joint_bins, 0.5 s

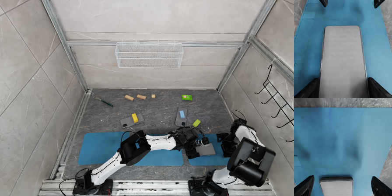R joints -33 85 49 -54 -1 56, 199 -435 46, 1 0 -100, -100 -2 -1, 92. L joints -68 141 106 -12 12 15, 206 -289 17, 5 -70 -72, -100 -5 -2, 77. Camera -133 31 891, 66 -1 -75, 1 -100 1

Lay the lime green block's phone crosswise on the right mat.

128 128 128 128 128 127 254 129 127 127 129 129 129 155
